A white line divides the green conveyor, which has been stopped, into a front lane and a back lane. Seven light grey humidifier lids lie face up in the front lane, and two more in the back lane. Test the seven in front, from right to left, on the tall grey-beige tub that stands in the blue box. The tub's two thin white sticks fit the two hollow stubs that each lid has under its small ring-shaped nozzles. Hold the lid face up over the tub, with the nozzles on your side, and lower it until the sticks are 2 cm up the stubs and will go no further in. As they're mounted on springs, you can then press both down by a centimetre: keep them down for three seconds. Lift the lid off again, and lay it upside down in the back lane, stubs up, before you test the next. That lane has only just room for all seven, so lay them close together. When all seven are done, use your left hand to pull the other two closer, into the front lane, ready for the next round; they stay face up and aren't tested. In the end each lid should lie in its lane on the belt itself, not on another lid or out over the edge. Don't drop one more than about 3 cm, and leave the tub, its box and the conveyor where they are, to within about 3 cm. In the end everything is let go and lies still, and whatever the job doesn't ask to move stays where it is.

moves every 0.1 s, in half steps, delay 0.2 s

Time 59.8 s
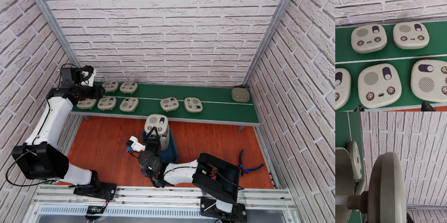C553 R483662347509503600494400504025 L408646397512565575599499486052

R501450502506500515490
R501452502506500515490
R500462500505500513490
R500480500503500507490
R500494500
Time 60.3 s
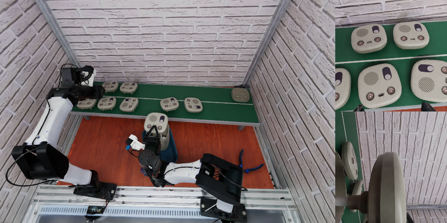C553 R483658347509502600498400502025 L408646397512565575599499486052

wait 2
R498498501499500498490
R498498501499500496490
R496482506497500499490
R495466510496498500490
R495438532496496523490
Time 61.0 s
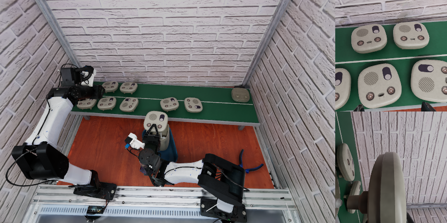C553 R483656347509502600499400502025 L408646397512565575599499486052

R496418551498494544490
R507420590498494572490
R515436615499492591490
R531478636496494605490
R541510645492494612490
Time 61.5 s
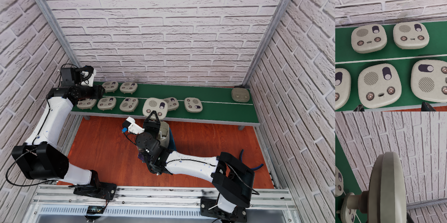C553 R484639358509502600526404500025 L408646397512565575599499486052

R551542648488496618490
R554566649484498620490
R564582642483500622490
R576586634482504625490
R589580620483510627490
